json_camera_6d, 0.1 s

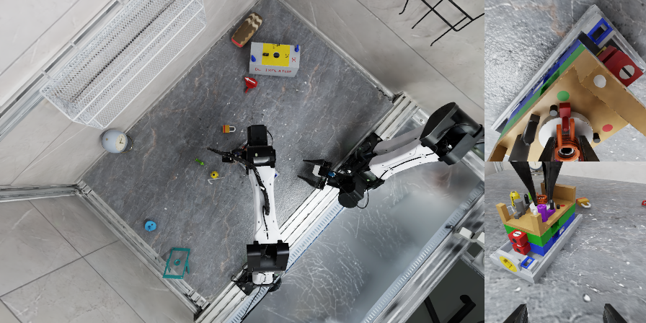R 231 30 855, -89 -30 35, 35 -94 7, 60. L 50 2 838, 1 7 100, 8 -99 7, 19. Camera 928, 0 -7 -100
{"right": {"position": [0.231, 0.030, 0.855], "rotation": [-0.304, -0.180, -0.935, 0.348, -0.935, 0.067], "gripper": 0.060}, "left": {"position": [0.050, 0.002, 0.838], "rotation": [-0.996, -0.084, 0.017, 0.085, -0.994, 0.069], "gripper": 0.019}}

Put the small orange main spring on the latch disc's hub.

{"right": {"position": [0.231, 0.030, 0.855], "rotation": [-0.303, -0.181, -0.936, 0.348, -0.935, 0.068], "gripper": 0.060}, "left": {"position": [0.049, 0.003, 0.842], "rotation": [-0.996, -0.087, 0.016, 0.088, -0.993, 0.078], "gripper": 0.013}}
